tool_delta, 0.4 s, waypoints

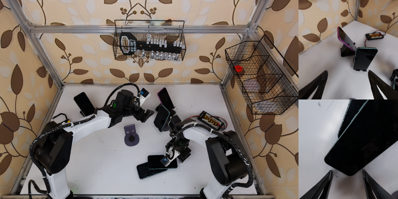R 130 864 331, -11 99 -13, -69 2 73, 64. L -19 721 534, 64 55 53, 64 -1 -76, 89. Camera 884, 0 78 63, 100 0 0

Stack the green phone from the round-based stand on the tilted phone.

R520505504500499499501 L499500500500500500499
